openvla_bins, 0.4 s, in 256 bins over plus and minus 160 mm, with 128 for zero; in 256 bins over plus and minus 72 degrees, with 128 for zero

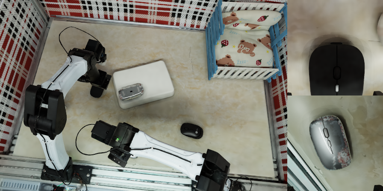R -62 197 791, -2 34 94, 52 -80 30, 80. L -212 -57 953, 0 31 95, 95 30 -10, 82. Camera 919, 2 -34 -94

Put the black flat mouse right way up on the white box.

128 128 128 128 128 128 235 127 133 132 126 128 128 238
